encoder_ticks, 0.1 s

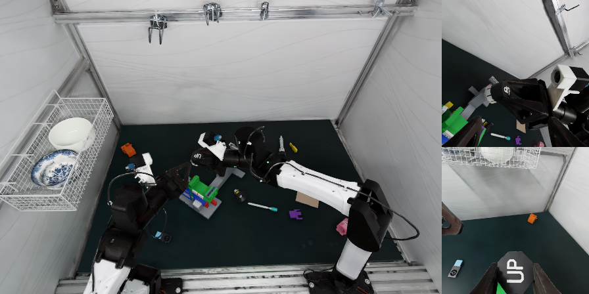R joints 46 102 84 2 -24 -14, 327 136 285, 30 91 -27, 95 -28 12, 36. L joints -17 34 40 -12 14 -47, 252 188 323, 86 -50 -11, -26 -61 75, 75. Camera -129 82 875, 64 -2 -77, -4 -100 -1
2568,3207,2999,2072,1770,1891,36,1854,2439,2506,1911,2209,1511,75

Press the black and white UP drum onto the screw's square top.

2595,3283,3080,1993,1833,1930,23,1821,2442,2544,1813,2104,1587,75
